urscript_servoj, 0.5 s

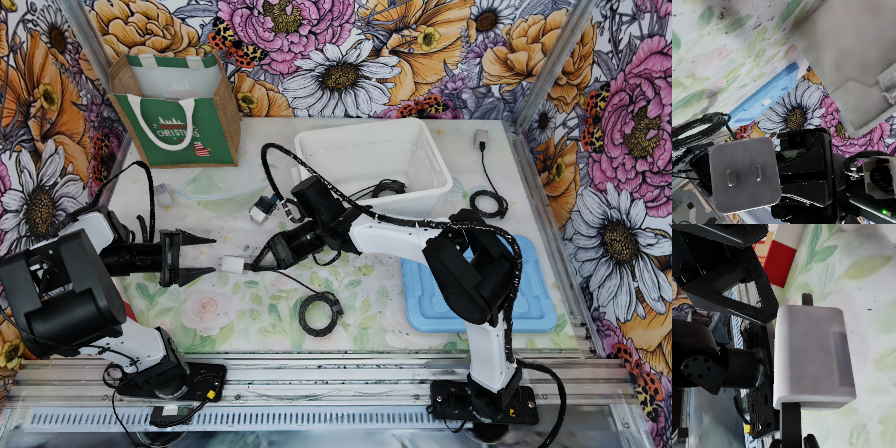R joints 49 116 76 -5 -53 24, 206 157 123, -33 84 -43, 59 -17 -79, 8. L joints 32 85 43 -73 65 -21, 214 255 134, 32 -87 -37, 78 2 63, 55. Camera -162 -7 844, 55 2 -83, 6 -100 2
servoj([0.8622, 2.0218, 1.3339, -0.0923, -0.9275, 0.4155]) # right
rq_move(233) # right
servoj([0.5530, 1.4766, 0.7495, -1.2675, 1.1374, -0.3708]) # left
rq_move(106) # left

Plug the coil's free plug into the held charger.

servoj([0.8798, 2.0271, 1.3325, -0.0757, -0.8877, 0.3837]) # right
rq_move(255) # right
servoj([0.5557, 1.4482, 0.9605, -1.3961, 0.9502, -0.1706]) # left
rq_move(104) # left
